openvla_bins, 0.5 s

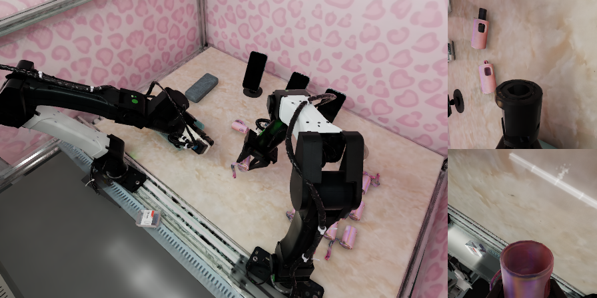R 62 42 729, -54 60 60, 82 53 21, 31. L -75 -44 799, 63 21 75, -53 82 22, 13. Camera 733, 0 -58 -81

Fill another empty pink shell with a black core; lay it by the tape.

114 124 128 159 83 118 0 146 141 131 123 140 122 0
